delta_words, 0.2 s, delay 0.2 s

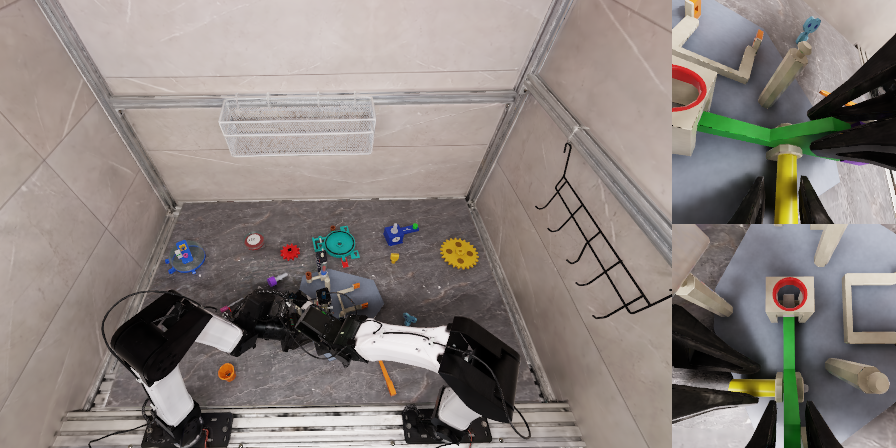R -23 836 319, -15 86 49, 95 -1 30, 21. L -67 869 324, 90 44 5, 28 -50 -82, 23. Camera 896, -1 77 64, 100 1 0

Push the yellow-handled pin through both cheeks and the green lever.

R tipaway 0 open 1 L left 1 near 2 tipaway 0 close 1
